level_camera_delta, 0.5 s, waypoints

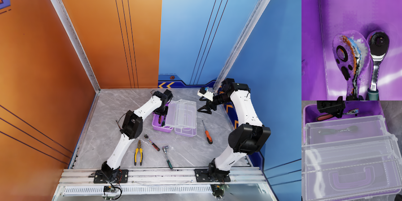R 316 620 494, -63 74 25, 37 0 93, 93. L 73 800 547, 5 98 17, 97 -1 -23, 15. Camera 873, 0 76 65, 100 1 0

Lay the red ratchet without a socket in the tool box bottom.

R500501499500500499499 L520542490485501477485
